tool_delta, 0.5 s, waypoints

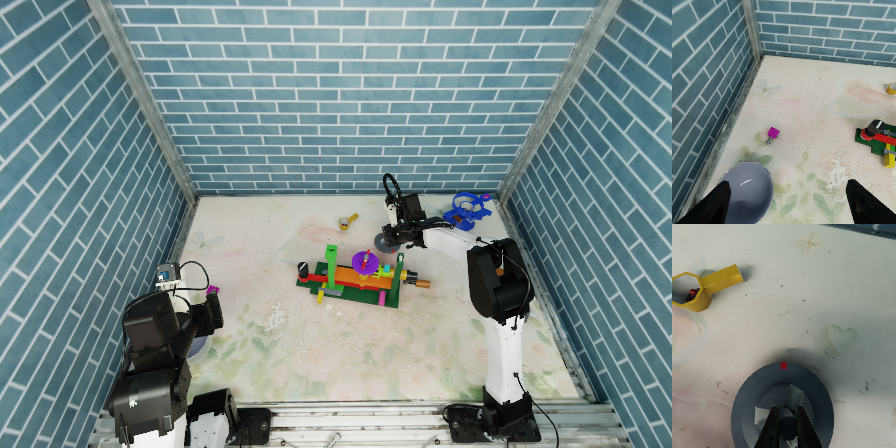R 178 838 652, -22 79 57, 94 2 33, 13. L -284 611 309, -17 52 84, 98 0 20, 83. Camera 903, 1 77 64, 100 -1 0

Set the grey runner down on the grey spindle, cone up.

R593402371483522537487 L500500500500500500499
